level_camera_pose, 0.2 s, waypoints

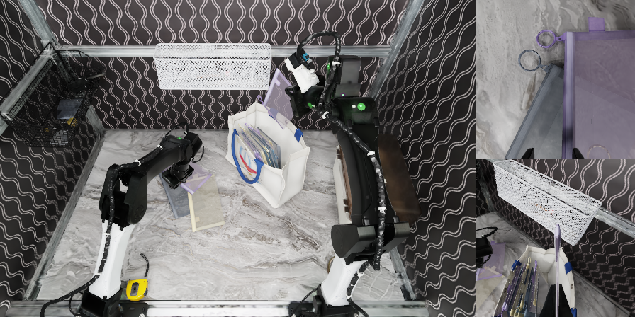R 141 448 600, -46 39 79, 80 -19 56, 2. L -237 854 574, -30 94 13, 61 9 79, 40. Camera 885, 0 78 63, 100 0 0
R535612400454539579580481556002 L441714394470594513561509579040

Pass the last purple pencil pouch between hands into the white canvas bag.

R533624404457547577580480557000 L442716396476595517562502578040
